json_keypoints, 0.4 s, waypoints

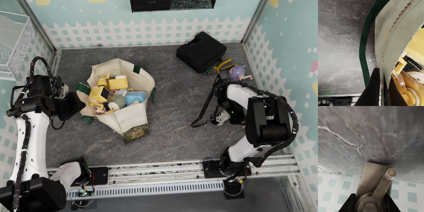R 200 -407 60, -17 -64 -75, 98 -7 -16, 35. L 242 282 187, 48 -33 -81, 30 -81 50, 3. Camera -158 1 873, 49 -3 -87, -6 -100 0
{"right": {"points": [220.1, -330.4, 150.8, 172.7, -404.7, 64.7, 226.9, -408.6, 55.9]}, "left": {"points": [184.6, 321.9, 284.5, 245.6, 273.0, 192.7, 238.6, 291.9, 180.9]}}

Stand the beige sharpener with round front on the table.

{"right": {"points": [223.0, -333.8, 148.7, 183.8, -407.1, 61.6, 203.0, -408.5, 56.3]}, "left": {"points": [184.7, 321.9, 284.2, 245.2, 274.4, 191.6, 239.2, 290.6, 181.5]}}
